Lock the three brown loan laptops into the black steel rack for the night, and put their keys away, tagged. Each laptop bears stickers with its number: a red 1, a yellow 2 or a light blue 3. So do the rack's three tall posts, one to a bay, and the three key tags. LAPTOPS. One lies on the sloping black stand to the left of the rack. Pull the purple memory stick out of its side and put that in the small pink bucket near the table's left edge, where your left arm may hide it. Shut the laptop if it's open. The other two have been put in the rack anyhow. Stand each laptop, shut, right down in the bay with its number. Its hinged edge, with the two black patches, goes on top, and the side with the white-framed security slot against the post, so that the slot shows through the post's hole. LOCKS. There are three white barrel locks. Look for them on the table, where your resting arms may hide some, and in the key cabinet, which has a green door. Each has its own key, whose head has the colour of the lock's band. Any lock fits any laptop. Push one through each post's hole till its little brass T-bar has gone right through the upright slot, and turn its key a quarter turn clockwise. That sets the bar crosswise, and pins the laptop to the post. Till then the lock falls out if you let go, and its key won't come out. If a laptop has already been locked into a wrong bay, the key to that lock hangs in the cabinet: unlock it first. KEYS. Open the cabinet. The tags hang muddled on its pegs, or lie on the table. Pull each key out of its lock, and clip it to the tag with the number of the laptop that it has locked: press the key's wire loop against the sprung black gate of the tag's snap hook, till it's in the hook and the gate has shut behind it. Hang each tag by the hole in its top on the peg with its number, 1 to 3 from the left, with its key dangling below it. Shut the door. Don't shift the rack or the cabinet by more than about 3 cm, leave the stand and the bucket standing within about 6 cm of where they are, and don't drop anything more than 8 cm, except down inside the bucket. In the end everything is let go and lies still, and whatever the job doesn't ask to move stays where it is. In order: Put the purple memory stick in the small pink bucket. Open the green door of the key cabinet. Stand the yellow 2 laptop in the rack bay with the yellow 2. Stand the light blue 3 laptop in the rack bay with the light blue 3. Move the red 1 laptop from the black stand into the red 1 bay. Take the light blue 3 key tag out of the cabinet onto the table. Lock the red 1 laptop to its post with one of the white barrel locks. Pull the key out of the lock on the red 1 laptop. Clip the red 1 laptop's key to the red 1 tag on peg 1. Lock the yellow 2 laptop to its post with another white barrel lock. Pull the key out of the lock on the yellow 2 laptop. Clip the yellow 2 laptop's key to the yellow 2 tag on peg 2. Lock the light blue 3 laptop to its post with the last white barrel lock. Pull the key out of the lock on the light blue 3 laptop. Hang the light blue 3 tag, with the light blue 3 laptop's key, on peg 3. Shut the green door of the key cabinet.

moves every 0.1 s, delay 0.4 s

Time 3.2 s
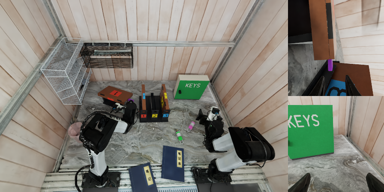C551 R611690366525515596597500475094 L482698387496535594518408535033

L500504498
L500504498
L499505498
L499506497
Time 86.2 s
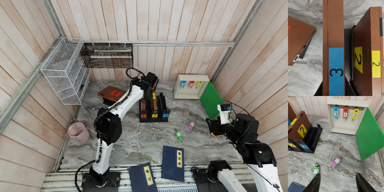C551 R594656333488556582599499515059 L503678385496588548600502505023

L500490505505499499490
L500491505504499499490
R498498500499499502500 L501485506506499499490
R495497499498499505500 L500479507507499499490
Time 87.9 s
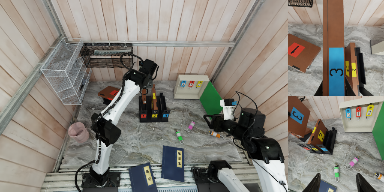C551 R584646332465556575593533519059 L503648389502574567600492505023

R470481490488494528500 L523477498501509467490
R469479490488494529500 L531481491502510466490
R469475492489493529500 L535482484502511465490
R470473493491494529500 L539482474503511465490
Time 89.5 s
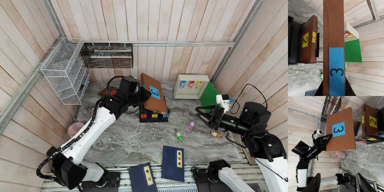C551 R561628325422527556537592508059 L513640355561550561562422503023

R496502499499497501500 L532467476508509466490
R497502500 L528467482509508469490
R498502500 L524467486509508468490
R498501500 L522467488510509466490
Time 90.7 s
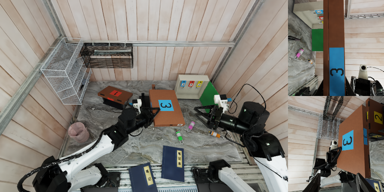C551 R560628325419526553534594507059 L525647339581507559506400504023

L504467482513510474490
L502467483513509477490
L500469483513508481490
L500472484512507485490
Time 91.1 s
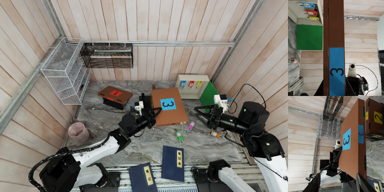C551 R560628325419526553534594507059 L528647339582490556486401503023

L500476485512507487490
L501480486511506489490
L502483486510506491490
L501484487509506492490
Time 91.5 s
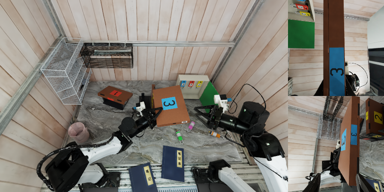C551 R560628325419526553534594507059 L528643338581480555475403501023

L499480488509505492490
L497475490510503491490
L495473492510501491490
L494475494509500491490
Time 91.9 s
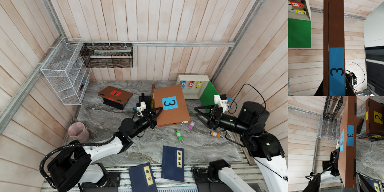C551 R560628325419526553534594507059 L529645337582478552474404501023

L494480496507499493490
L496486498505499495490
L497492499503499497490
L498495500
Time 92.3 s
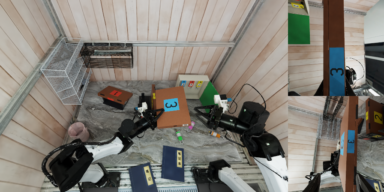C551 R560628325419526553534594507059 L529642335583473548470405497023

L498496500
L498496500
L498496500
R497502502 L498496500
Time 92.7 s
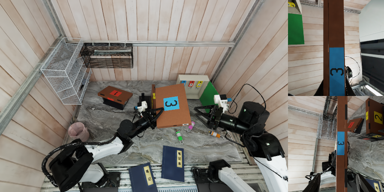C551 R560628325419526553534594507059 L529639335582469547467406495023

R493503504 L498496500
R485507511 L498496500
R481510518 L498496500
R485511520498504501500 L498495500
R488511522498506501500 L498495499
R490507520500506501500 L498495499
R489505517501504502500 L498495499
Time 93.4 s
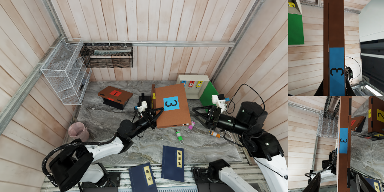C551 R555628325417526550535593510059 L529639335582469548467406495023

R490505516500504502500 L499495499
R494504513500504502500 L499495499
R495503511500504502500 L499495499
R495503510500503502500 L499495499
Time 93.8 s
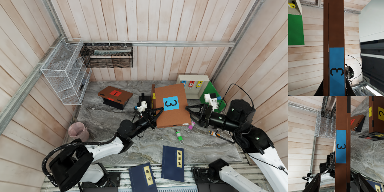C551 R551631329418528550536593507059 L529639335582469548467406494023

R494505510500503502500 L499495499
R494505510500503501500 L499495499
R495505509500503501500 L499495499
R495504509500503502500 L499495499
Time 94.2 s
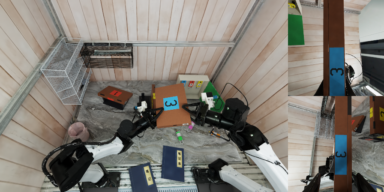C551 R549632331418527551535593507059 L529639335582469548467406494023

R497503507500503502500 L499495499
R498503506 L499495499
R500501505 L499495499
R500501504 L499495499
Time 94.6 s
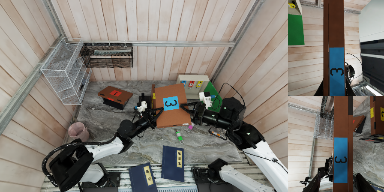C551 R547633333419528551536593507059 L529639335582469548467406494023

R499501504 L499495499
R500501504 L499495499
R500501503 L499495499
R500501502 L499495499
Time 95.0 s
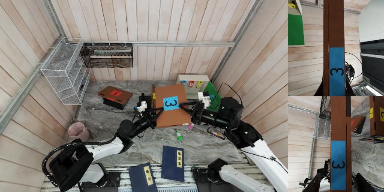C551 R547634333419528551536593506059 L529639335582469548467406494023

R500500501500500501460 L499495499
R500500500500500500460 L499495499
R500500500500500500460 L499495499
R500500500500500500478 L499495499
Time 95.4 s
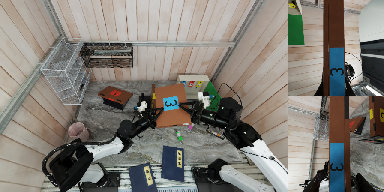C551 R547634334419527552535594505059 L529639335582469548467406494023

R500500500500500500478 L499495499
R500500500500500500478 L499496499
L499495499
L499495499
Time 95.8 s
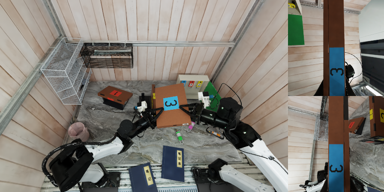C551 R546634334419527553535594505023 L529639335582469548467406494023

L499495499
L499496499
L499495499
L499495499
L499496498
L499496498
L499496499501500499539
L499496499501500499539
L499497499501500499531
R499494499 L502505500
R499494499 L502505500
R499494499 L502505500
R499494499 L502505500
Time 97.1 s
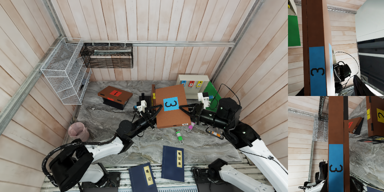C551 R547636335420529553535593503022 L528637335581465548465407491061

R499494499 L497508498498501502500
R499494499 L493511495498501503500
R499494499 L483515489498501503500
R499494499 L473520483498501503500
R501493505503501498490 L464525481497500505500
R506492514504504496490 L459529485497498507500
R509491517505507496490 L468527492496497507500
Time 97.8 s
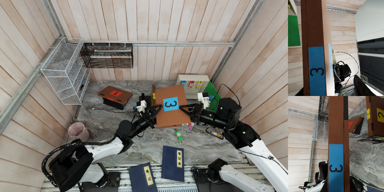C551 R546636334419528551535594503022 L527637333581465547464407491061

R510491527506509490490 L472526496496496511500
R512492536507511484490 L474528499496495516500
R512493547507513478490 L470531503497493522500
R509489547509511477490 L477549507492493531500
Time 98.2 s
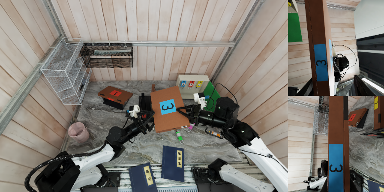C551 R542635332415528544534594506022 L516639326582465545466407489061

R503476541512505478490 L487572517484493540500
R501467526514501488490 L500578520478497535500
R500464513514499496490 L507578518475500528500
R499469501512498502490 L512576516474502521500
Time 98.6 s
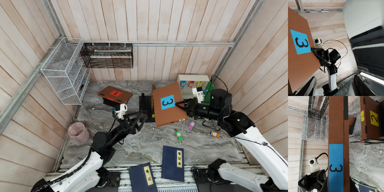C551 R545640344429549551556583497022 L502626321578456545469411467061

R497470511511499496490 L501569515477499524500
R494470526512500490490 L490562514481495528500
R492471540514500484490 L481559513483493531500
R493476546515501482490 L478562510483493533500
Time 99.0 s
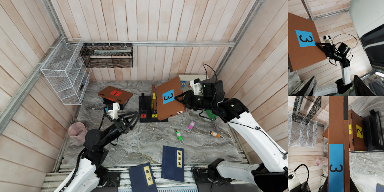C551 R546640351438558554568573499022 L499631323582472550488406467061

R497482544514502479490 L478569509481494535500
R500481528512501486490 L487572508477496528500
R500482527511501486490 L486573505476497527500
R500481528511502486490 L483571503477496527500
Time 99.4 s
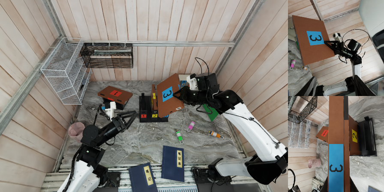C551 R544639361449566555580560503022 L493631324580484558509408462061

R498485537512503483490 L475565503480494529500
R497491543513503480490 L472563502481493530500
R501490531511503486490 L482564500478496523500
R503493530510504485490 L482566498477497523500
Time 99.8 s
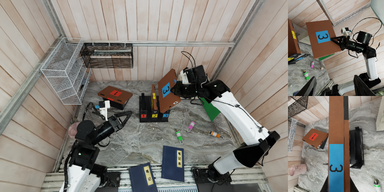C551 R544642370463574557591542505022 L487635327576501565532413464061

R504493531511504483490 L478566498477495524500
R503486527512504487490 L480561498478495519500
R503487527512504488490 L478558496479494520500
R505488525511505488490 L476559495479494521500
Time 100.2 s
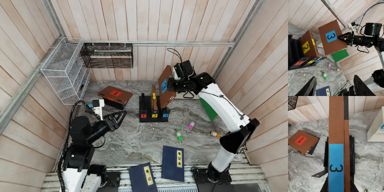C551 R542648380477578559597524507022 L480637328568514572554424464061

R504482523512505491490 L470557496480492524500
R505479519512505494490 L467557495481491526500
R506478510510505497490 L467559493480491526500
R506475507510505499490 L466560492480491526500
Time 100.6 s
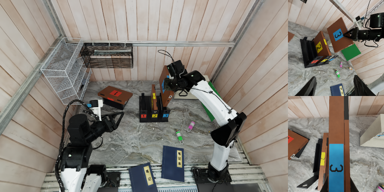C551 R541653388489579560599508508022 L474639329558525577570436468061

R505480506508505500490 L466558492480490525500
R504487504506505501490 L467557491480490524500
R504499502503505501490 L467556491481490524500
R504511501501505501490 L465554490482490525500
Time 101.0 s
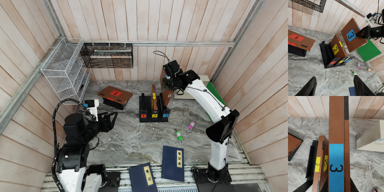C551 R541654391494578562600501508022 L464641331541534585587457475061

R503521499498505501490 L467552489482490523500
R503520499498505502490 L471552488481492519500
R501507502501505504490 L479553488480494513500
R500503504503505505490 L485554489479495508500
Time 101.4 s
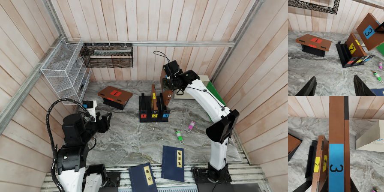C551 R541658390495580560600500508022 L455644332523539589597480484061

R499501505503505505490 L491554489478496504500
R500502504503505504490 L493555489478497501500
R500500503502505504490 L494555489478497500500
R500499504502505504490 L496555489478498499500
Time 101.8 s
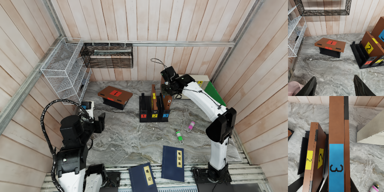C551 R542668388497585553600497509022 L448643332509539592600499491061

R501498504503505504490 L496555490478498499500
R501500504502505503490 L497555490478498498500
R502501503502505503490 L497555490478498497500
R502500503502505503490 L498554490478498497500
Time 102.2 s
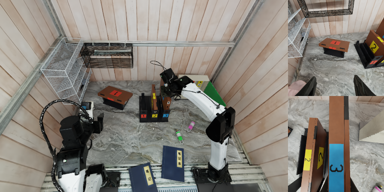C551 R541671387497586551600498509022 L447643331506539592600503493061

R503499503502505503490 L498554490478498497500
R503496503503505503490 L500548489479498497500
R503493505503505503490 L501539489482499497500
R503492505504505503490 L501528489486499497500
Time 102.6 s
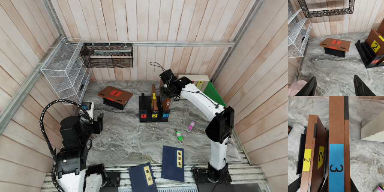C551 R540674387496587550600499509022 L446645332505540592600504493061

R503491505504505503490 L502521490490500497500
R503491505504505502490 L503514492493500498500
R503491504503505502490 L502509494495500498500
R503492503503504501490 L502505496497500499500
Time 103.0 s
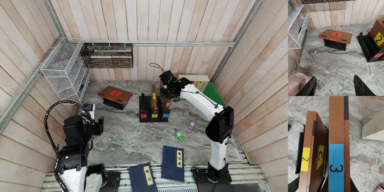C551 R540675387496587549600499510022 L445653331504550586600502495061

R504492502503503500490 L500501498
R503492502503502500490
R503493502 L500498501
R503493501 L501497501
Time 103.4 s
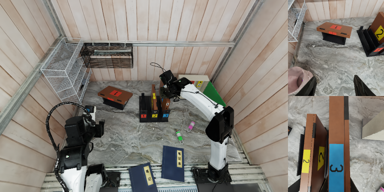C551 R540675387496587550600501506022 L445657329504556583600500495061

R502494500 L500497501
R502494499 L500497501
R501495499 L500497501
R500495499 L500497501
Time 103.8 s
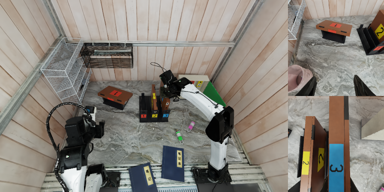C551 R541674388497586551600501505022 L446658328504556582600500495061

R500495499 L500497501
R500495499 L500497501
R500496499 L500497501
R500498499 L500497501
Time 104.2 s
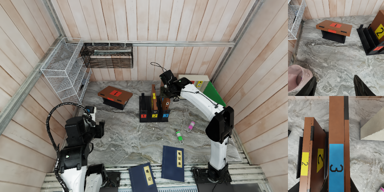C551 R541674388497586551600501504022 L446658328504556582600499495061

L499497501
L499497501
R500502500 L499497501
L500497501
L500498501
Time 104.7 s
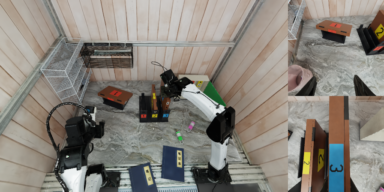C551 R541673388496585552600502504022 L446658328504556582600499495061

L500498501
L500498501
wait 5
R500503498498500499490
R501506496497500498490
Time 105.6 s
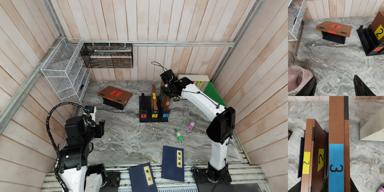C551 R541673388497585552600501504022 L446657329504556583600500495061

R503509493496501497490
R504512491494501496490
R505517490494501495490
R505521490493501495490
R505524492494501496490
R504524494495501497490
R502525496497501498490
R499524498
R498525498
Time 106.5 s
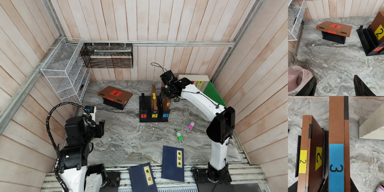C551 R542675387499587550600499504023 L446657329504556583600500495061

R498522498500501500490
R499517498
R501516497501501499490
R501513497
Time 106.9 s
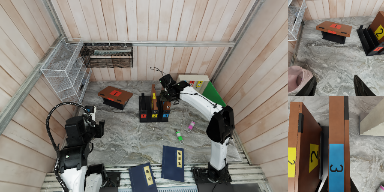C551 R543683386500588548600498504022 L446657329504556583600500495061

R501512497
R502507497502501499490
R503506497503501499490
R503505497503501499490
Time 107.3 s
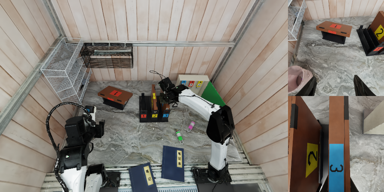C551 R542689386500587549600498504022 L446657329504556583600500495061

R503506496502501498490
R502505497
R502505498501501497490
R502505498500501497490
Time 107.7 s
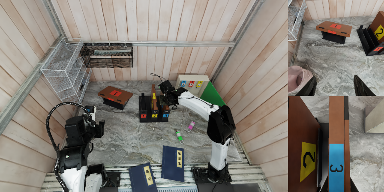C551 R542691385499586551600499503022 L446657329504556583600500495061

R502505498
R502505498
R502505498
R503505498
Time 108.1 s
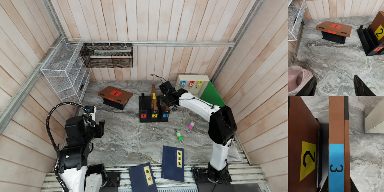C551 R543691385499586551600500503022 L446657329504556583600500495061

R503505498
R503505498
R503505498
R503505498
R503505498
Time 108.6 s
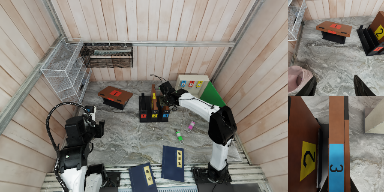C551 R542691385499585552600499503023 L446657329504556583600500495061

R503505498
R503505498
R503505498
R503505498
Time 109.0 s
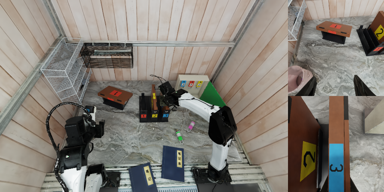C551 R542691385500585553600498503022 L446657329504556583600500495061

R503505498
R503505498
R502505498
R502505498
R502504498
R502504498
R501504498
R501504497
R501504498
R501504498498500499520
R501504498498500499520
R500504498498500500518
R495506495497498502500
R493506494496497503500
R493506494496497503500
R494501493496497503500 L501502503501499498492
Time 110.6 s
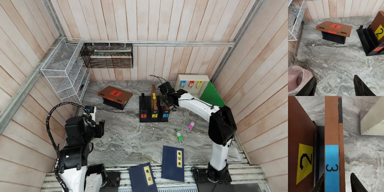C551 R544690386504583555600494501041 L446657329504556583600500495061

R495496492496498503500 L501504506501498496492
R497481489498499502500 L501509513502495492495
R498466487 L501515519502492487500
R498450490505499502500 L502522526502489482500
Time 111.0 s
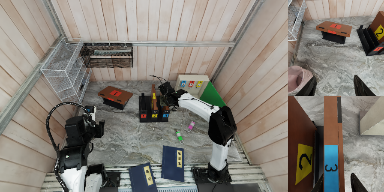C551 R544691385503584554600496501042 L446657329504556583600500495058

R497435492511499503500 L502522532504486480500
R498443495512499503500 L500514526505488483500
R503445500517500502500 L499510527507486483500
R507448505521501501500 L498508529508485481500
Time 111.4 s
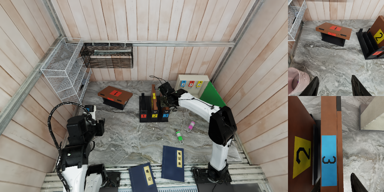C551 R544689382504586550600494502042 L446660333505554584600491499053

R515451514526501500500 L499514534508484479500
R521452521529501500500 L500519536507483477500
R527460531529500501500 L499515534508483478500
R532466538528500501500 L499509531510484479500
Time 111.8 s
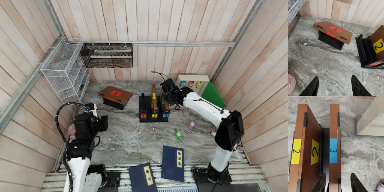C551 R545675381501580560600497502042 L447665341505550586596475509053

R533469540527500501500 L498504528510485481500
R530469540526499501500 L498502525510486482500
R527467539527498501500 L499503523509487483500
R527465539527497502500 L499506521508488484500
